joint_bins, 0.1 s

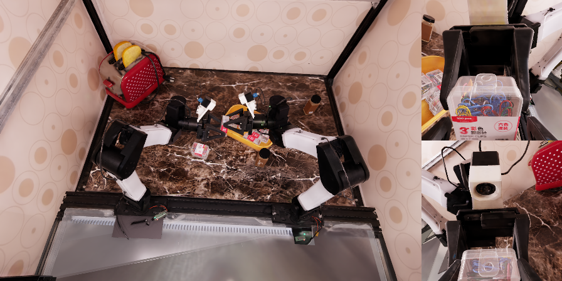R joints 29 92 45 34 -66 20, 284 -10 210, 0 100 -8, 85 -4 -52, 49. L joints -26 95 42 38 69 -15, 267 9 184, -7 -99 -9, -87 1 49, 71. Camera -185 45 917, 48 0 -88, 5 -100 2

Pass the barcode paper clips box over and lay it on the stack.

128 128 128 128 128 128 98 128 128 128 128 128 128 207
